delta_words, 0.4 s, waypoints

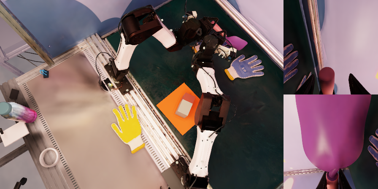R 397 744 540, 68 10 73, -10 99 -4, 20. L 348 733 586, 83 10 54, 10 -99 3, 61. Camera 898, 0 96 29, 100 0 0

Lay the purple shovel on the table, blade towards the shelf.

R right 1 up 2 tipaway 0 close 20 L right 8 down 5 away 2 tipleft 1 close 1
